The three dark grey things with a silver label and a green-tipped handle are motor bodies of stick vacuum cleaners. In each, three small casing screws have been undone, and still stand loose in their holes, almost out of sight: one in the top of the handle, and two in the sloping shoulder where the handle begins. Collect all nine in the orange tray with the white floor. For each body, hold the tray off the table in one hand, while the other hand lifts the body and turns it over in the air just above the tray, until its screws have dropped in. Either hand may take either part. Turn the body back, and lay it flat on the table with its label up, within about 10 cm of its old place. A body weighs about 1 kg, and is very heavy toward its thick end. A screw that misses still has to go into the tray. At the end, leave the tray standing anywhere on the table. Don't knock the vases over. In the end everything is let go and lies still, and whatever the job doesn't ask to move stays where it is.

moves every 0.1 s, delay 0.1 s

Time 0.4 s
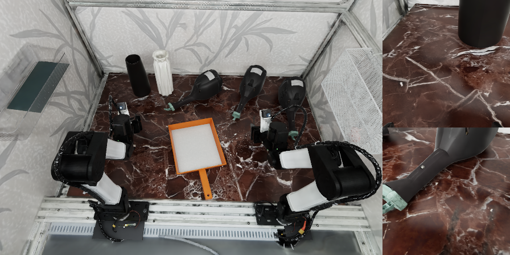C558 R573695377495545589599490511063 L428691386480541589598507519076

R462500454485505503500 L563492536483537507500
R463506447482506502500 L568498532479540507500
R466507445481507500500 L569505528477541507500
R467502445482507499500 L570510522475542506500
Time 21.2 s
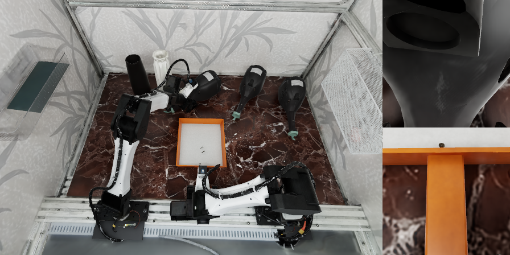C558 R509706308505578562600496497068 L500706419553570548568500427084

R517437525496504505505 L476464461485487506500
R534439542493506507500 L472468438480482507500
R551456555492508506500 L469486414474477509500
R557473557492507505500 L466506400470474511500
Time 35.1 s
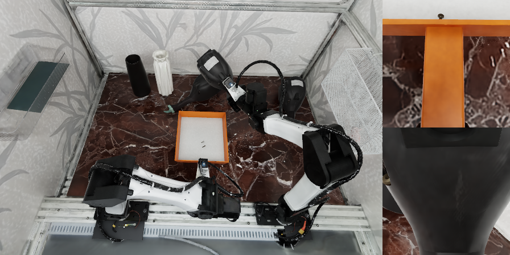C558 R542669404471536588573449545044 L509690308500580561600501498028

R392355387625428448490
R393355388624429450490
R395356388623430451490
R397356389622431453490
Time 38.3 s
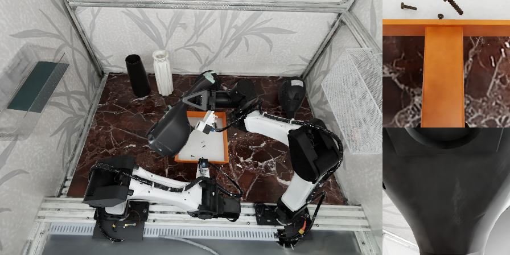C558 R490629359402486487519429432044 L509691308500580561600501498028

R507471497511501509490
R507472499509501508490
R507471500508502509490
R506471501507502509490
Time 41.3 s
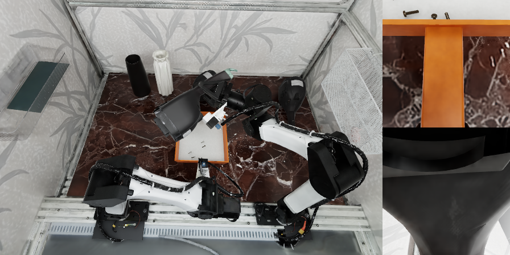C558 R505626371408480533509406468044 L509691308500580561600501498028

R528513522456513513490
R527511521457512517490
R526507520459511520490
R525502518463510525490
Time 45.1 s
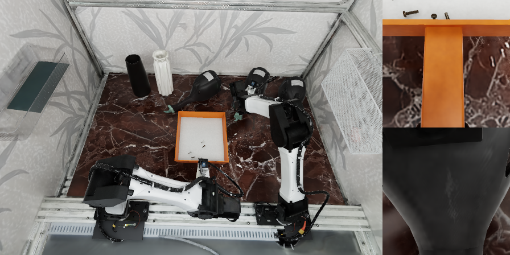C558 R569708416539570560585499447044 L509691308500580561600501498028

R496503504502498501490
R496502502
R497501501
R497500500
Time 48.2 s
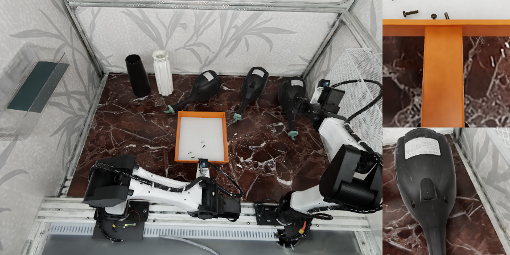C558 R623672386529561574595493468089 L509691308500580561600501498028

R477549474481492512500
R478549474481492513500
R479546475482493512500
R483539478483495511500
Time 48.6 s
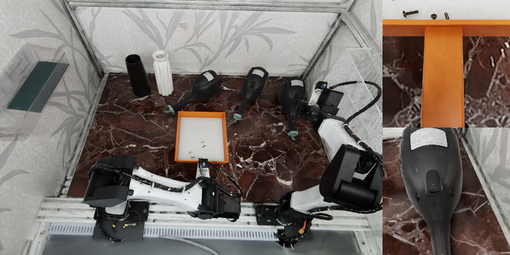C558 R621676385524564573596495472089 L509691308500580561600501498028

R486534480485496509500
R489529482486498507500
R493523484488499505500
R495517487491500503500
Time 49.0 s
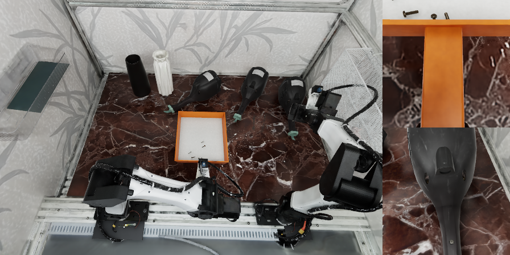C558 R618680382518569570597499476089 L509691308500580561600501498028

R497512490493500502500
R498507493496501501500
R499504496
R500502498
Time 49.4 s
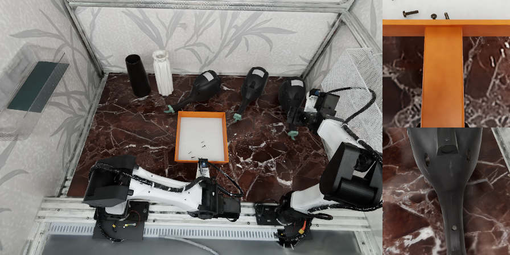C558 R617684379516574565597500476089 L509691308500580561600501498028

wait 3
R501498501
R501498501
R501498501
R501498501
R500498501
R500498501
R502502506501499500486
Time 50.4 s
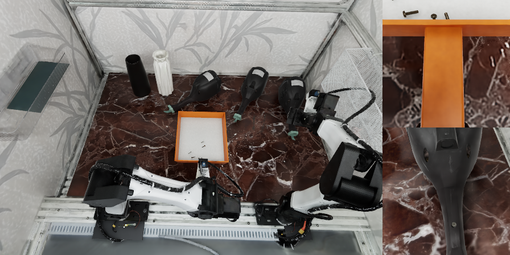C558 R617684379516575565597500476089 L509691308500580561600501498028

R504505512502498500486
R506514524503496500492
R509520536505494499500
R511525543508492498500
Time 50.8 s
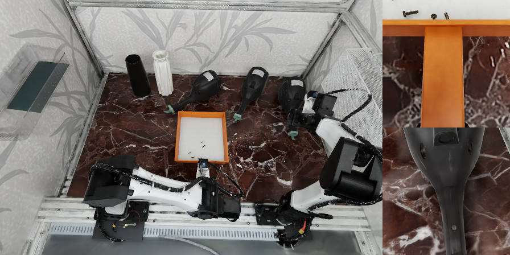C558 R618692382515577562597501476076 L509691308500579561600501498028

R513523548511491497500
R512519545513492497500
R510516542513493496500
R508511534512494496500
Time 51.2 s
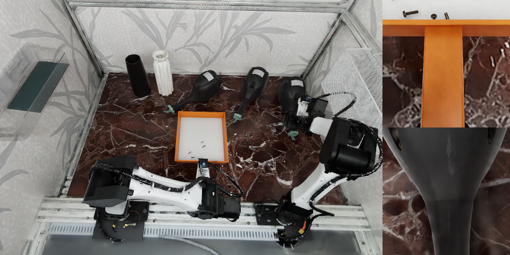C558 R621707390511576564598502481076 L509691308500579561600501498028

R506508528511494497500
R505501523510495497500
R503504515506496498500
R501504509503497499500
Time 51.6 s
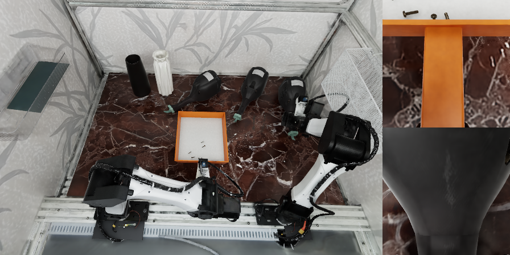C558 R622709395512571570599500483076 L509691308500579561600501498028

R500504506501497500500
R500504504
R500504503
R500504503
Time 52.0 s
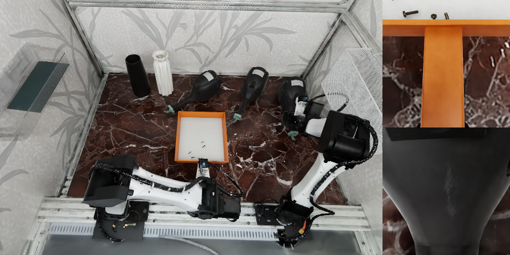C558 R622709396512569571599500484076 L509691308500579561600501498028

R500504503
R500504502
R499504500
R499504498
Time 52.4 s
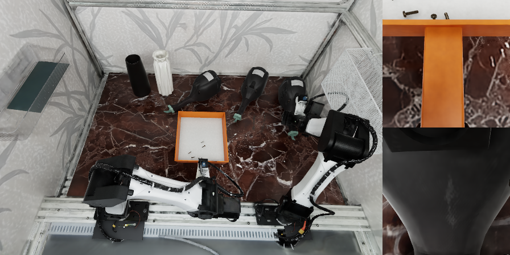C558 R623709397510568572599500486076 L509691308500579561600501498028

R499504498
R499504498
R499504498
R499504497
R499504497
R499504497499501500460
R499504497499501500460
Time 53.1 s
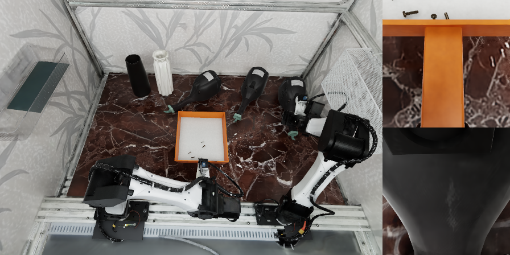C558 R623709398510568573599500486067 L509691308500579561600501498028

R499504497499501500460
R500504497498501501460
R500504497499501501460
R500504497499501501460
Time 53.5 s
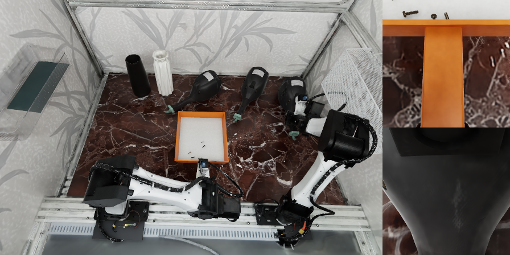C558 R622709398510568573599500487044 L509691308500579561600501498028

R503478511509500497490
R507452526519499494490
R509419535528499492490
R512385545537498488490
R508351543545496486490
R503317542553494484490
R486297531559488482490
R469283522566481480490
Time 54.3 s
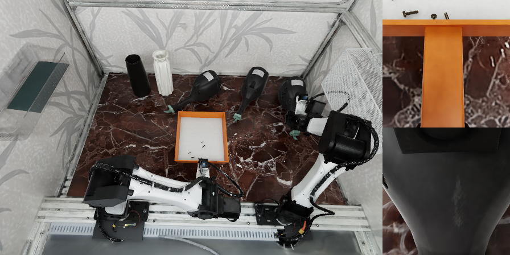C558 R622706396509569572599500487045 L509691308500579561600501498028

R473293527566482480490
R454297524569474477490
R438305518570468474490
R423317508570463471490
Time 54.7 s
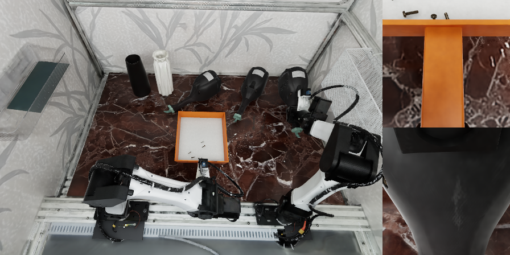C558 R614690393504559580600498497045 L509691308500579561600501498028

R413321504570459469490
R411322507573458468490
R410321505577458468490
R403320501581457466490
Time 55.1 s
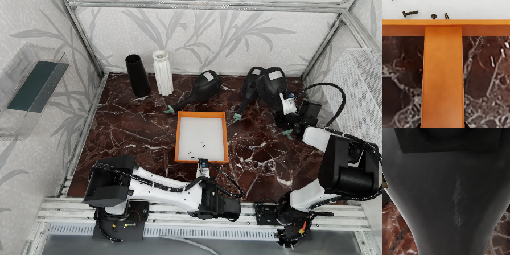C558 R595687390485555582597490524044 L509691308500579561600501498028

R388320494584454464490
R393323495582456467490
R378323490586451465490
R371324485588449465490
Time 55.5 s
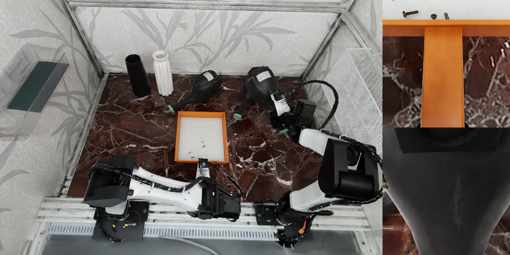C558 R585684389477550583590477538044 L509691308500579561600501498028

R368324481592449467490
R387327483589455474490
R382326479591454475490
R377326474595454476490
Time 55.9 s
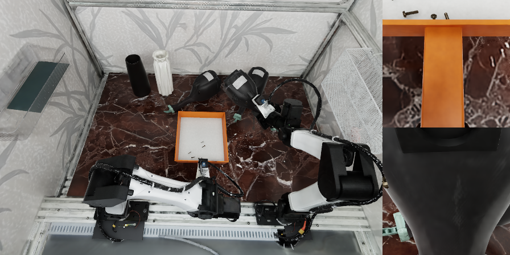C558 R569681388463545581571458556044 L509691308500579561600501498028

R370325469599452478490
R385329471593457484490
R382329466597457486490
R378331462600456487490
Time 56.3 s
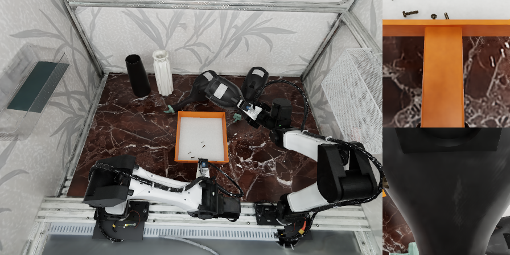C558 R552676387450538578546435561044 L509691308500579561600501498028

R379332460601456489490
R379334457603456491490
R384337456603458494490
R391336456602459497490
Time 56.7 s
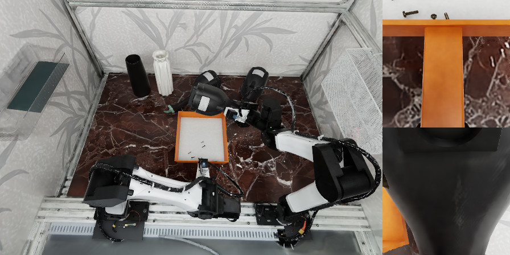C558 R536674384437530571520417553044 L509691308500579561600501498028

R404332457600461503490
R418326460598464509490
R429324462595466514490
R438326462591468517490
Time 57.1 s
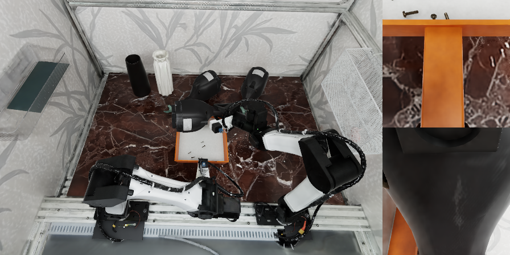C558 R521672381424524560498406535044 L509691308500579561600501498028

R447332461586469519490
R457340457579471521490
R472349457569473523490
R485357461561478524490
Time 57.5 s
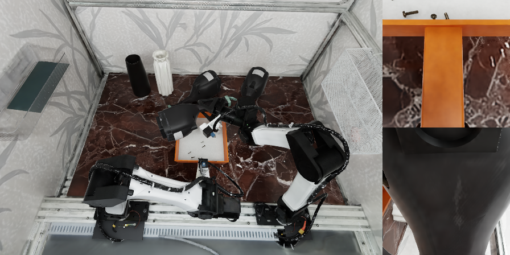C558 R503661377408506540489401490044 L509691308500579561600501498028

R491362465556480524490
R494368467553482523490
R495374467551483522490
R496380466549483521490
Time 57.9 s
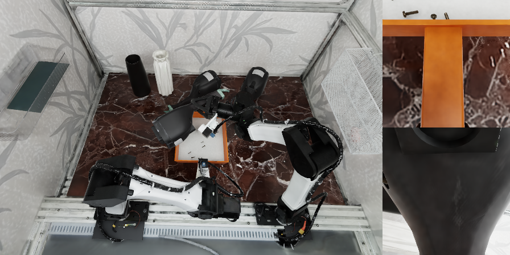C558 R497652374403497522495406466044 L509691308500579561600501498028

R497386466547483520490
R497390466546484519490
R498395466544485518490
R499399467542485518490
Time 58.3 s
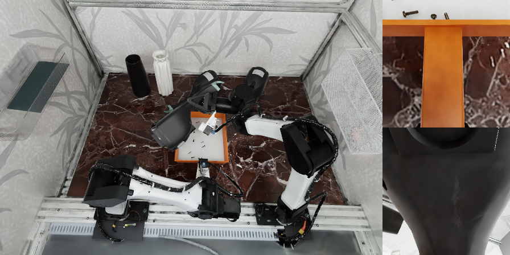C558 R494646371401493507503414450044 L509691308500579561600501498028

R502405470538488517490
R504411474534491517490
R507416478529495517490
R507419481525498517490
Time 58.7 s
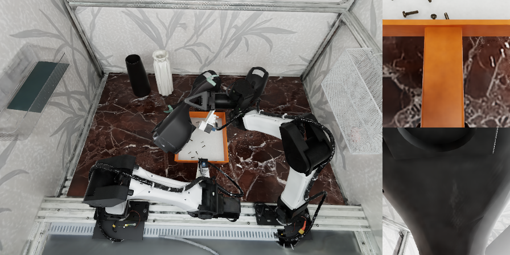C558 R492640366401492491512423437044 L509691308500579561600501498028

R507421484523500517490
R507421486522501517490
R507421487521501517490
R508421488521501517490
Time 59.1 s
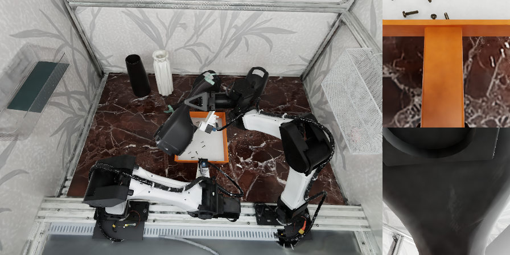C558 R491640365401492489513424436044 L509691308500579561600501498028

R508424488520502516490
R509434487517502515490
R509446487514502512490
R508458489511502510490
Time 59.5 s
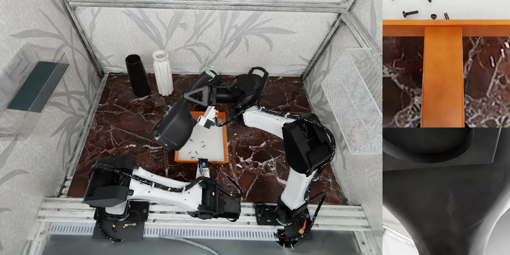C558 R492628364402485487519432429044 L509691308500579561600501498028

R506470494509502508490
R504484499506503505490
R501496504502503503490
R499504506500503501490
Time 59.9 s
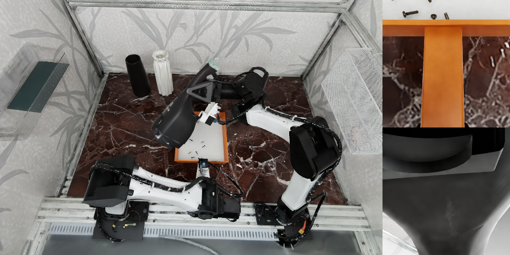C558 R493619361403481485524440424044 L509691308500579561600501498028

R499505507499503500490
R499505507499503500490
R499506507498503500490
R499506507499503500490
R499506506
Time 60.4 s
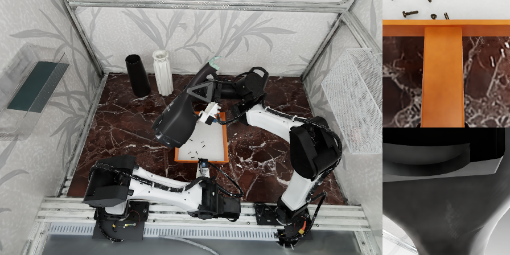C558 R493619361403480486524441423044 L509691308500579561600501498028

R499506505
R499506504
R499507503
R498507502498500498490
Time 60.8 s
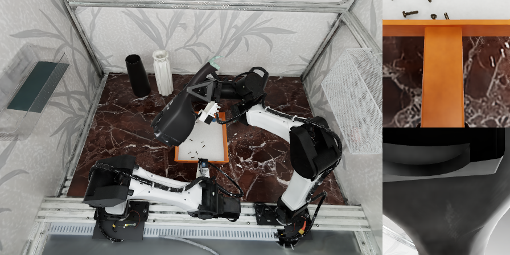C558 R493619362403479487523442422044 L509691308500579561600501498028

R499507501498499498490
R499506501
R499505500
R499504500
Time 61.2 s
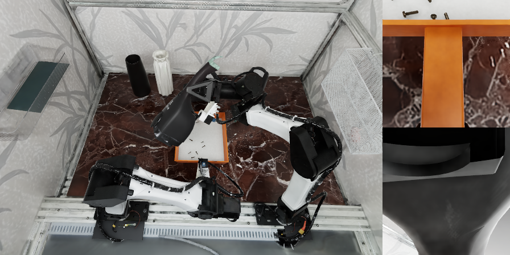C558 R493619362403480488522441423044 L509691308500579561600501498028

R501505502495501500490
R503506503492503500490
R508507507484508502490
R514504509478511504490
R522497510472515507490
R529485509470518509490
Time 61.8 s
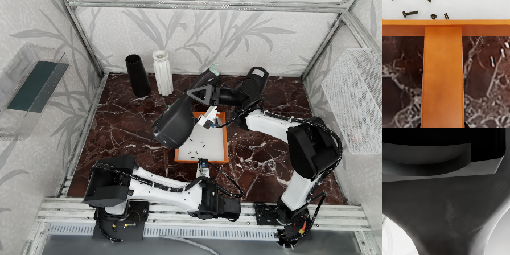C558 R494631367402481504512423437044 L509691308500579561600501498028

R536472507469519512490
R539465507469518514490
R540468508467517516490
R540475509465515516490
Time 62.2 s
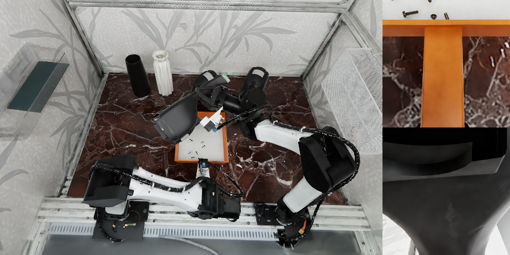C558 R504632372408482535504407464044 L509691308500579561600501498028

R542483510464513517490
R544486510464511518490
R547487509465510520490
R548484507467509523490
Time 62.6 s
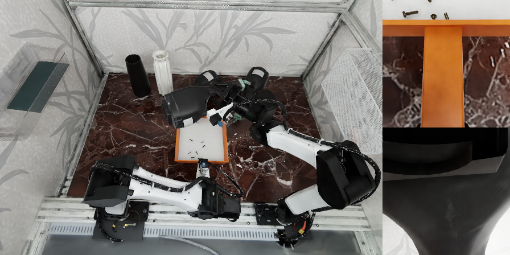C558 R520639380423497564507400504044 L509691308500579561600501498028

R549481504471509526490
R547477501474507529490
R545474500479506532490
R542471500482506534490
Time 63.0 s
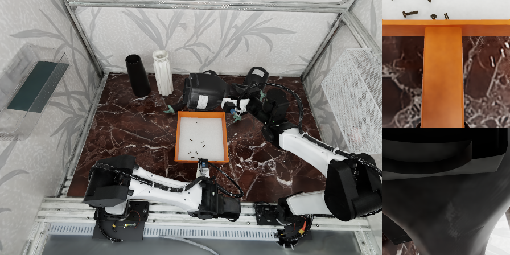C558 R539649386443514581523408533044 L509691308500579561600501498028

R540467501487506536490
R538464503491506537490
R537461505495507538490
R537458508499508538490
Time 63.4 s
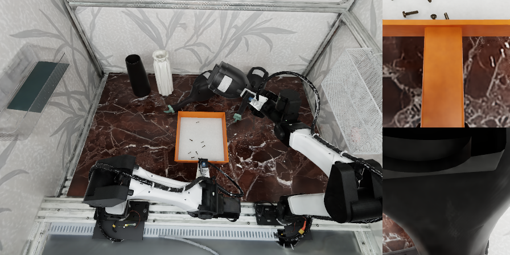C558 R562659390465530589554429545044 L509691308500579561600501498028

R536458511503509538490
R535458516505510537490
R536462521508511535490 L499503500
R538467527508512533490 L500506500
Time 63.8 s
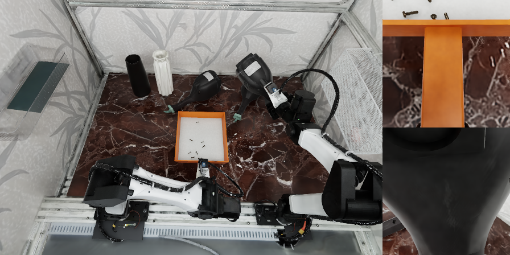C558 R583665391487539591583454532044 L509691308500579561600501498028

R541470533510514531490 L499515500
R542465539513515529490 L499523500
R542464547516516525490 L498532500
R542464555518516521490 L500535500
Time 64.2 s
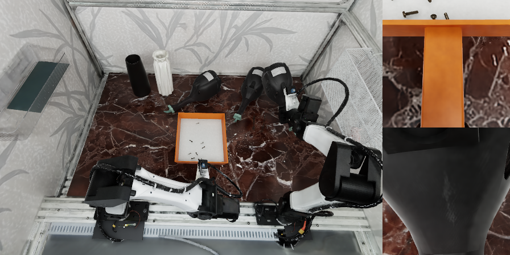C558 R604683390508559581598481504044 L509694308500579561600501498028

R535467557521512516490 L501531500
R528474557522508512490 L503526500
R514475553524501508490 L503518500
R503475552526495505490 L502514500
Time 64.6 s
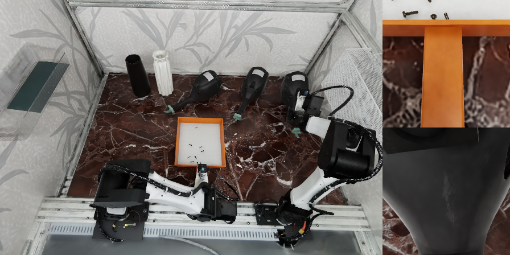C558 R620698392524570567596492475044 L508703308499579561600502498028

R494467551528490503490 L501510501
R490459552530487502490 L499507501
R485470541523486503490 L498506501
R481481532517486504490 L497505500
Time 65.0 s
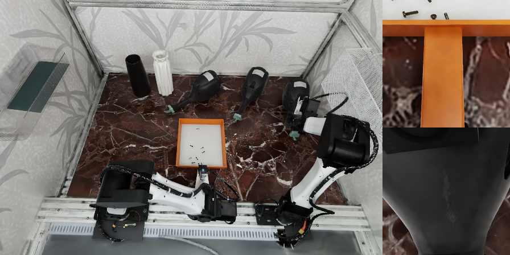C558 R623707393526572564595495468044 L510704308501579561600500498028

R478494522511486506490 L497505501
R476507513505486508490 L497505501
R477506513505486508490 L497505500
R477505512505486508490 L498504499
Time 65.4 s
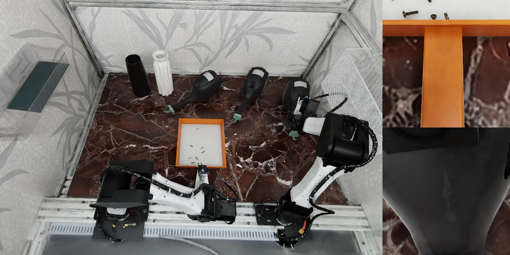C558 R624707394526572565594495468044 L509705308501579561600500498028

R477505512505486508490 L499502499
R477505512505485508490
R477505512505485508490
R476505512505485507490
